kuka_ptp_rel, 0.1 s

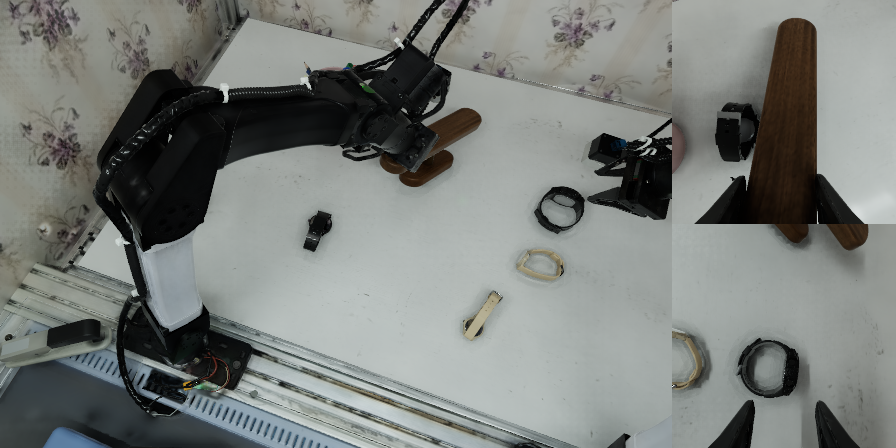R joints -4 112 90 -53 -32 -92, 424 -234 118, 26 53 -81, 96 -2 29, 44. L joints -33 104 77 -26 -6 -8, 408 65 117, 56 -22 -80, -38 -92 -1, 50. Camera -100 14 714, 47 17 -87, 33 -94 -1

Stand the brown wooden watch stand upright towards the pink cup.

R: GRIP(44.0)
L: PTP_REL {A1 -1.79, A2 0.56, A3 -0.12, A4 0.35, A5 -3.23, A6 -3.00}
L: GRIP(45.8)
